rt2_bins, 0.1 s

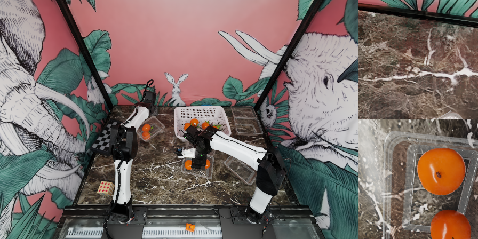R 221 -42 125, -3 9 -100, 99 -15 -5, 80. L 577 260 130, 62 24 -74, 24 -96 -11, 79. Camera -122 61 882, 64 -1 -77, 0 -100 1

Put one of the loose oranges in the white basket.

0 130 131 126 127 129 127 39 130 132 125 124 130 141 39
